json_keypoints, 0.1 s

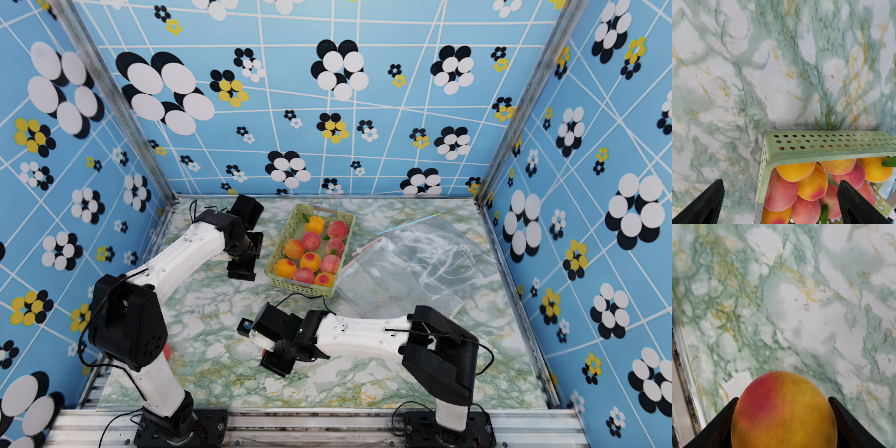R 150 104 79, 13 45 -88, 95 -31 -2, 61. L 370 183 141, 26 -1 -97, 96 -8 26, 82. Camera -118 -50 904, 63 1 -77, 1 -100 0
{"right": {"points": [134.3, 49.8, 184.6, 111.6, 116.4, 79.4, 188.6, 91.2, 78.0]}, "left": {"points": [339.0, 183.9, 256.3, 419.3, 178.6, 153.8, 321.5, 186.9, 127.2]}}

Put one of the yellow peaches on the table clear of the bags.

{"right": {"points": [136.5, 49.3, 154.5, 122.8, 120.0, 51.4, 194.1, 93.2, 51.6]}, "left": {"points": [388.9, 122.9, 250.8, 465.3, 128.0, 145.2, 367.7, 150.8, 125.1]}}
